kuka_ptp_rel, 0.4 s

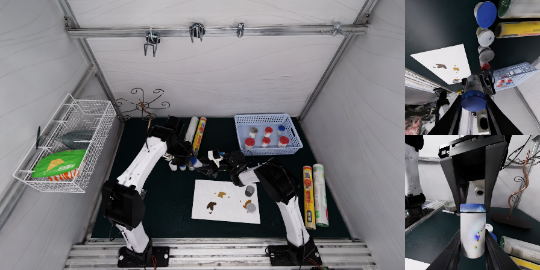R joints 32 131 65 78 -61 7, 342 89 143, -6 99 10, 100 6 6, 33. L joints -20 102 97 -70 24 -99, 339 113 188, 8 -47 -88, 96 -19 19, 39. Camera -83 62 905, 62 0 -78, -1 -100 -1

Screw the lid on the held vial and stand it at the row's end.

R: GRIP(20.7)
L: PTP_REL {A1 -0.60, A2 0.16, A3 -1.44, A4 1.82, A5 -0.16, A6 -0.61}
L: GRIP(34.2)
